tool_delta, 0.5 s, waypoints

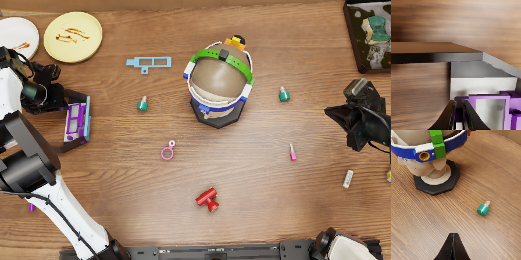R 276 668 269, -60 58 55, 68 1 73, 0. L -398 848 369, 21 97 15, 97 -22 7, 6. Camera 888, -3 94 33, 100 3 0

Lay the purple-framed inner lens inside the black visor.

R500500500 L497497507503509504494
